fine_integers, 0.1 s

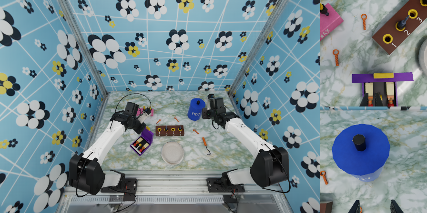R 397 -235 188, 71 1 -70, 1 -100 0, 37. L 298 175 168, 35 -33 -88, -70 -72 -1, 8. Camera -116 65 884, 62 0 -78, 0 -100 -1
39700,-23493,18837,-28950,-81,-12077,3654,29757,17510,16812,26679,-10910,6944,845

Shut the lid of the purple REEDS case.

39696,-23495,18849,-28948,-79,-12082,3734,31309,14868,17233,28042,-10711,4153,760
